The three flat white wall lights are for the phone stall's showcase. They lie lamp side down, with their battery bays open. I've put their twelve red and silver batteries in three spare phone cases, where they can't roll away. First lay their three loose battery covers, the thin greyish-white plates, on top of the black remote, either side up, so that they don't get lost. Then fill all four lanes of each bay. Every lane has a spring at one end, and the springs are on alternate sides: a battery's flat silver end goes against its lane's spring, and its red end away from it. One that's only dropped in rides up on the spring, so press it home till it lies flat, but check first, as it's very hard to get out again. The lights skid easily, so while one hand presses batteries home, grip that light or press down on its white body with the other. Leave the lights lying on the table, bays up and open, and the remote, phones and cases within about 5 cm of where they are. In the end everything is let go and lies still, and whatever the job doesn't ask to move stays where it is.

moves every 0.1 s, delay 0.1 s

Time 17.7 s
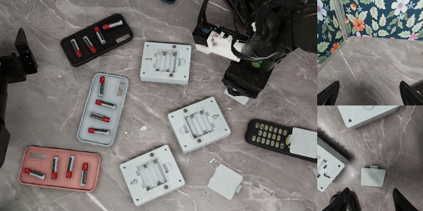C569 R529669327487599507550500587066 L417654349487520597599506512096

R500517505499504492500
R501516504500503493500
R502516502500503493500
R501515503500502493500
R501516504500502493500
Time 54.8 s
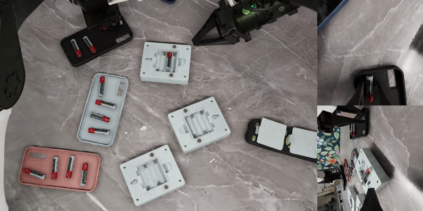C569 R509667351417554485550583525000 L473682367531595506526498403020

L497514495496499502500
L497513495496499502486
L497513495496500502486
L496513496497500503494
L495513497497499504500
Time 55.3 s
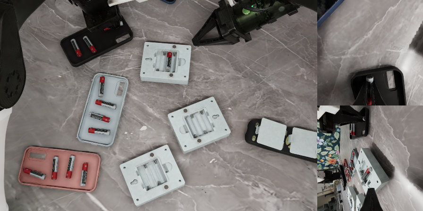C569 R509667351417554485550583525000 L473682367532594505526496403009

L495513497497499503500
L495513497497499503500
L497498500501499503500
L498484503504499502500
L500472501505493502500
L502460498506487502500
L504449495507480502500
L507439494509475501500
L515438494511473499500
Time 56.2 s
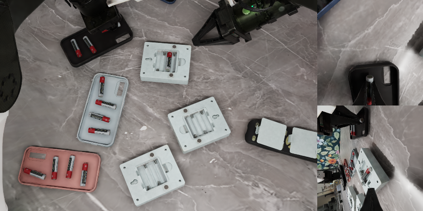C569 R509667351417554485550583525000 L472679365529595507537496407009

L519444493511471498500
L523457490511470497500
L526467489510470497500
L529473488511469496500
L532473490513469495500
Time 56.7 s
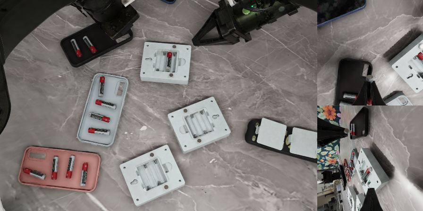C569 R509667351417554485550583525000 L480670357524595520562500422009

L533472490514468494500
L533470492516468493500
L533470494517467491500
L530470494517468490500
L521470501515474491500
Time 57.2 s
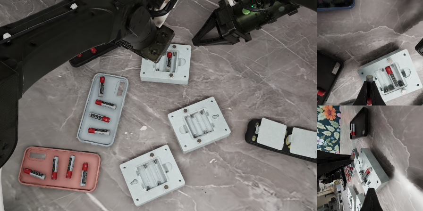C569 R509667351417554485550583525000 L493671348518593532583503445009

L517473504515476491500
L514476505514478491500
L512479503514479492500
L511477503513483493500
L511477505512486493500
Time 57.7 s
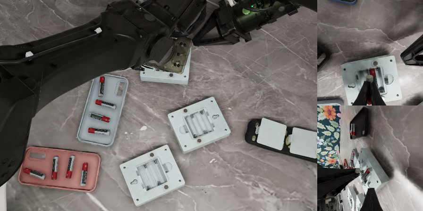C569 R509667351417554485550583525000 L499672344514590542594501466009

L508478507512487494500
L506481507511488494500
L504484506511489495500
L506485505510491495500
L506486505510491495500
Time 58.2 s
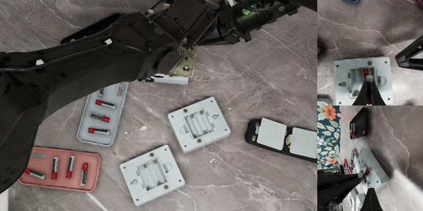C569 R509667351417554485550583525000 L501673343513587547597499476009

L506484506510492496500
L504483507509493497500
L502483507508495498500
L502483507508496498500
L501483507507497498500
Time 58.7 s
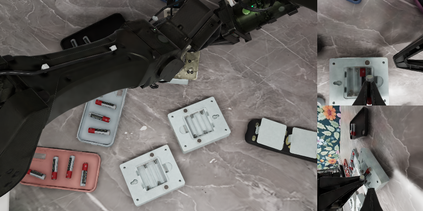C569 R509667351417554485550583525000 L503673343512586550598497481009

L501484506507497499500
L501485505506498499500
L502485504505498499500
L501487503504499498500
L501489502502500498500
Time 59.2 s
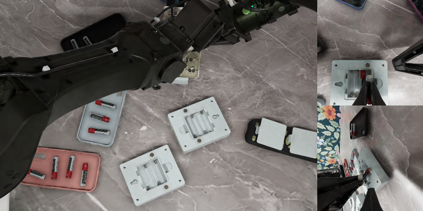C569 R509667351417554485550583525000 L503672344511583554599498483009

L501493502
L500498501
hold
hold
L501502499
L501501499
L501501499
L501501499
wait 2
L501501499
hold
